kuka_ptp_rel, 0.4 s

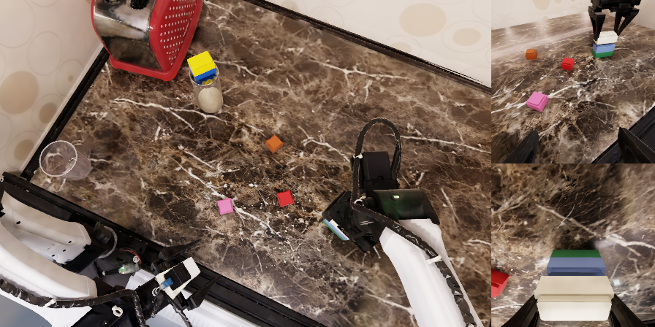R joints 28 96 67 -62 0 47, 260 -174 72, 0 0 -100, -35 -94 0, 63. L joints -117 73 25 -26 -66 -71, 64 65 100, 79 -48 -38, -52 -85 -1, 77. Camera 130 -3 771, 23 11 -97, 41 -91 -1

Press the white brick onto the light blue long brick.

R: PTP_REL {A1 -0.05, A2 0.63, A3 -0.08, A4 0.06, A5 -0.15, A6 -0.49}
R: GRIP(21.7)
L: GRIP(77.0)
